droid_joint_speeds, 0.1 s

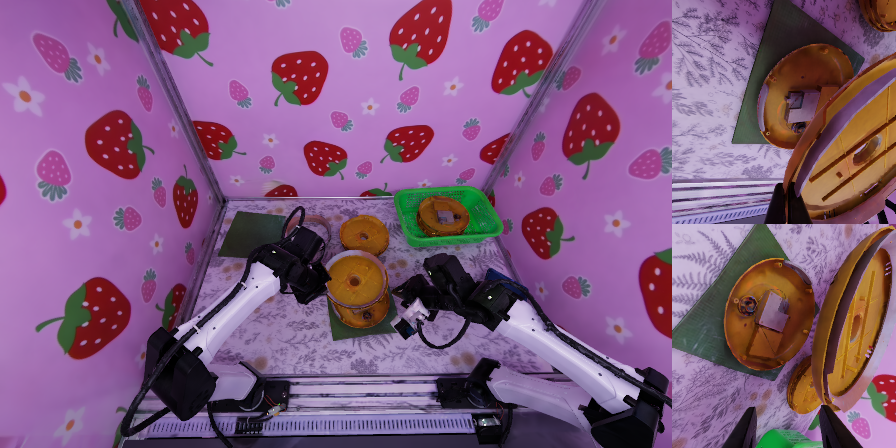R joints 42 58 52 -45 -10 -99, 199 -101 185, 37 53 -77, 48 60 64, 41. L joints -33 77 68 -60 15 -65, 226 107 174, 14 -41 -90, 46 -78 43, 2. Camera -118 77 874, 64 -1 -77, -1 -100 0

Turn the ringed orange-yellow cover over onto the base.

[-0.65, -0.10, -0.49, 0.68, -0.95, -0.46, 0.55, 0.00, 0.00, 0.00, 0.00, 0.00, 0.00, 1.00]
